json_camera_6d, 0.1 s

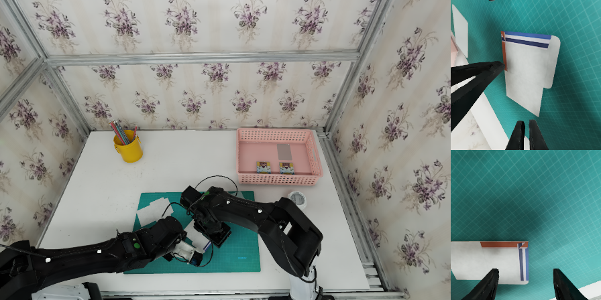R -42 293 853, -1 64 77, 78 48 -39, 55. L -141 285 845, 34 9 93, -43 90 7, 3. Camera 881, 0 -64 -76
{"right": {"position": [-0.042, 0.293, 0.853], "rotation": [0.623, -0.602, 0.500, 0.782, 0.484, -0.393], "gripper": 0.055}, "left": {"position": [-0.141, 0.285, 0.845], "rotation": [0.832, 0.431, -0.350, -0.435, 0.898, 0.072], "gripper": 0.003}}

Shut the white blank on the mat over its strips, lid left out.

{"right": {"position": [-0.046, 0.286, 0.850], "rotation": [0.609, -0.606, 0.511, 0.789, 0.530, -0.311], "gripper": 0.056}, "left": {"position": [-0.145, 0.269, 0.839], "rotation": [0.797, 0.455, -0.397, -0.439, 0.888, 0.137], "gripper": 0.003}}
